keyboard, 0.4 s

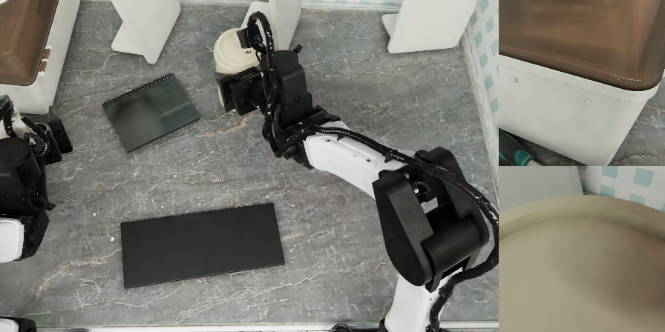R 32 729 494, -43 46 77, 87 0 49, 80. L -350 751 383, -32 30 90, 94 2 33, 94. Camera 851, 6 92 38, 100 -7 0

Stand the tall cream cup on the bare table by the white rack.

R> f4 x5
